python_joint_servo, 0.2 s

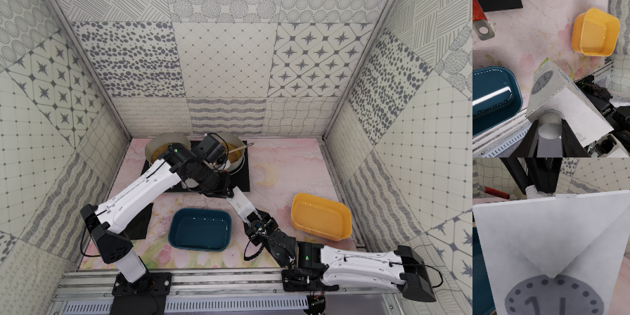R joints 76 41 17 8 43 -7, 176 -83 196, 83 51 -21, 55 -78 29, 50. L joints -46 98 107 -77 21 -38, 215 -8 272, -2 -52 -85, -22 -83 51, 24. Camera -127 -21 890, 63 -2 -78, -2 -100 1
right.servo_j([1.322, 0.711, 0.302, 0.139, 0.744, -0.127])
right.gripper.move(0.050)
left.servo_j([-0.809, 1.706, 1.873, -1.337, 0.370, -0.665])
left.gripper.move(0.024)

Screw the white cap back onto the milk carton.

right.servo_j([1.324, 0.706, 0.304, 0.144, 0.747, -0.127])
right.gripper.move(0.006)
left.servo_j([-0.818, 1.707, 1.870, -1.323, 0.369, -0.678])
left.gripper.move(0.017)
